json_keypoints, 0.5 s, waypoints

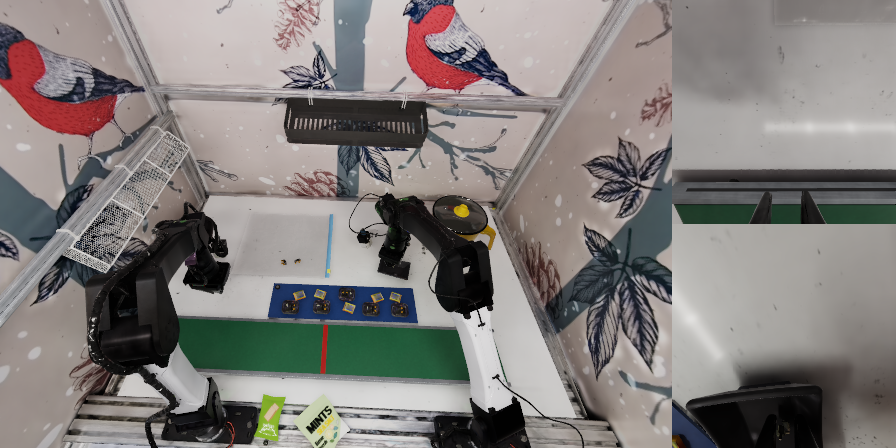R 442 -134 31, -1 -2 -100, 91 -41 0, 9. L 297 364 78, -1 0 -100, 0 -100 0, 19. Camera -82 29 809, 66 2 -75, 4 -100 1
{"right": {"points": [442.8, -132.2, 151.0, 428.4, -127.9, 31.0, 455.3, -140.0, 31.0]}, "left": {"points": [298.4, 364.5, 198.4, 297.0, 344.6, 78.4, 296.9, 383.9, 78.3]}}

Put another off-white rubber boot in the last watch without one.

{"right": {"points": [442.5, -132.9, 145.5, 428.5, -128.5, 25.5, 455.5, -140.7, 25.6]}, "left": {"points": [298.4, 364.6, 198.4, 297.0, 344.3, 78.5, 296.9, 384.1, 78.3]}}
